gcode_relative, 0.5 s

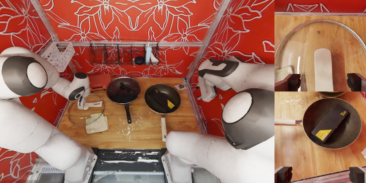R 349 -457 278, 5 28 -96, 98 -18 0, 78. L 374 368 124, -2 27 -96, 100 6 -1, 65. Camera -121 -51 876, 62 0 -78, 1 -100 0

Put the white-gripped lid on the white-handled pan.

T2 G91 G1 X-2.3 Y10.8 Z-41.5 A0.1 B-0.1 C0.0 S66.4
